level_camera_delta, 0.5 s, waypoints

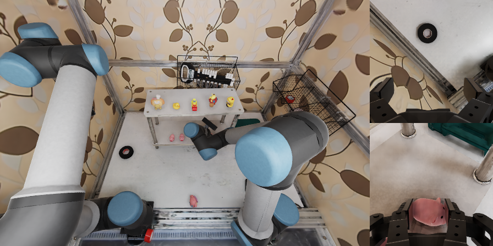R 175 791 572, 50 76 43, 65 0 -76, 37. L -401 441 454, 0 100 -1, 73 -1 -68, 85. Camera 880, 1 76 65, 100 -1 0

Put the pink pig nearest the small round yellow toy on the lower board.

R501505499500500500463
